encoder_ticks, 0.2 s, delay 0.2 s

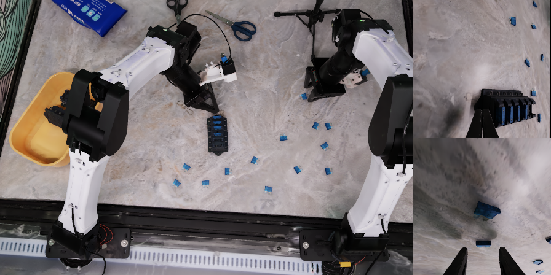R joints 0 124 92 -62 -16 80, 390 -255 25, -6 27 -96, -99 -17 2, 34. L joints -26 137 107 -65 44 46, 340 2 34, -37 -59 -72, -83 -14 54, 0. Camera -2 -5 845, 31 3 -95, 1 -100 -3
2050,3453,3093,1338,1867,2961,34,1747,3609,3269,1303,2550,2576,0

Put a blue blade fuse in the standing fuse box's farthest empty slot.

2051,3458,3079,1357,1869,2959,35,1741,3613,3264,1307,2559,2577,0
